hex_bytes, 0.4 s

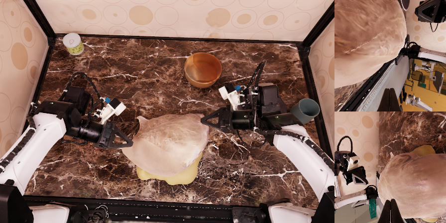R 120 686 286, -89 43 17, 45 89 6, 3. L -114 681 212, 86 49 -15, 46 -87 -18, 2. Camera 866, 0 91 42, 100 0 0

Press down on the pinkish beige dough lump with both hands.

7BB7048BF6C563F700FA996C8F695995579E86CF9A
